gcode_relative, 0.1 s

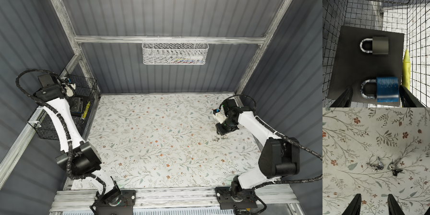R 309 -290 119, 19 -1 -98, 32 -94 7, 39. L 350 507 324, 54 22 -82, 8 -97 -21, 71. Camera -151 86 890, 65 -2 -76, -3 -100 1

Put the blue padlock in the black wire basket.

T1 G91 G1 X0.0 Y0.0 Z0.0 A0.0 B0.0 C0.0 S39.5
T2 G91 G1 X-4.5 Y-19.8 Z9.3 A-2.2 B-0.3 C0.9 S71.9
